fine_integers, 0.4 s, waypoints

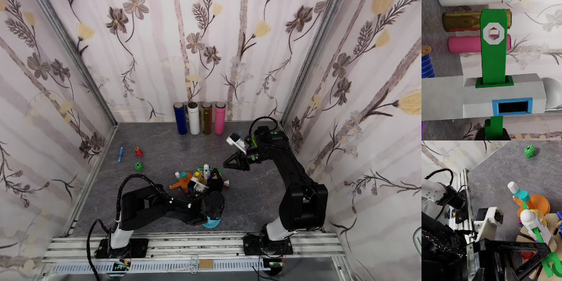R 249 -132 257, -6 90 -42, 82 -19 -54, 17. L 273 -89 157, 100 -6 -1, 1 -4 100, 11. Camera -141 -59 877, 64 -1 -77, -2 -100 0
24917,-13242,25726,-17978,-9883,-5460,1680,27267,-8927,15748,12770,11497,11909,1116

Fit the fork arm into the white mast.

24931,-13236,25755,-17981,-9860,-5453,1681,27690,-7388,15450,12753,11744,12372,0
